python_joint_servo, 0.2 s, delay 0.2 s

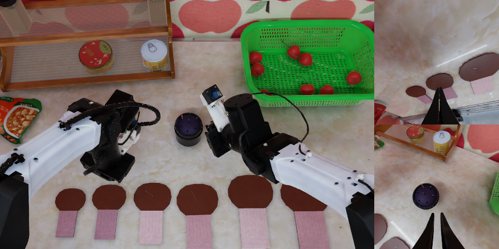R joints 30 101 58 0 -3 -2, 399 -60 100, 60 41 -69, 55 -83 -1, 13. L joints -24 107 75 -62 -1 2, 292 176 59, -7 5 -100, -46 -89 -1, 1. Camera 0 1 848, 48 0 -88, -1 -100 0
right.servo_j([0.527, 1.758, 1.012, 0.001, -0.045, -0.032])
right.gripper.move(0.013)
left.servo_j([-0.426, 1.870, 1.310, -1.089, -0.019, 0.042])
left.gripper.move(0.001)

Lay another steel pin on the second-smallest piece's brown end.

right.servo_j([0.542, 1.774, 1.024, 0.036, -0.049, -0.038])
right.gripper.move(0.012)
left.servo_j([-0.421, 1.865, 1.285, -1.165, -0.007, 0.046])
left.gripper.move(0.000)
